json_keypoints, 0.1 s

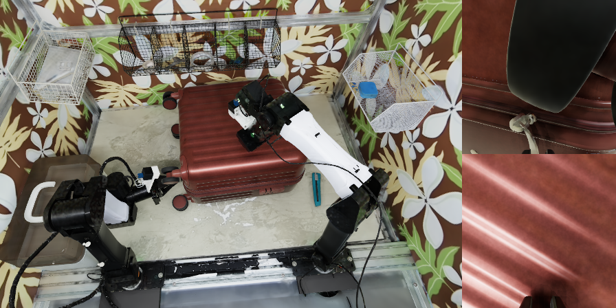R 325 -90 259, 34 20 -92, 56 -83 2, 11. L 286 164 113, 35 -93 -8, -94 -35 -1, 7. Camera -112 -14 888, 53 -3 -85, -7 -100 -2
{"right": {"points": [284.5, -114.0, 370.0, 316.0, -77.1, 259.1, 333.6, -103.0, 259.9]}, "left": {"points": [243.6, 275.7, 122.0, 273.0, 158.9, 112.6, 298.6, 168.6, 112.8]}}

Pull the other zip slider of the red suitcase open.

{"right": {"points": [283.1, -115.1, 349.6, 302.5, -84.9, 234.0, 319.5, -110.3, 234.3]}, "left": {"points": [264.0, 277.1, 125.1, 292.1, 160.0, 120.3, 313.4, 167.4, 118.4]}}
